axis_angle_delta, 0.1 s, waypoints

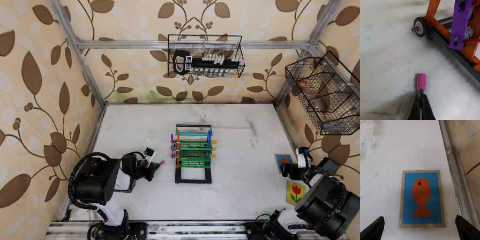R 265 -474 56, 69 -5 -72, -8 -100 -2, 93. L 293 182 17, 55 -63 -55, -62 -75 23, 2. Camera -130 63 898, 63 0 -77, 0 -100 0

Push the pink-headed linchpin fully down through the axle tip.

right position: 0.1 -0.1 0.0; rotation: -0.82 -0.13 0.56 0.8; gripper: 9.3
left position: 1.5 2.3 1.2; rotation: 0.32 -0.19 0.93 19.6; gripper: 0.0
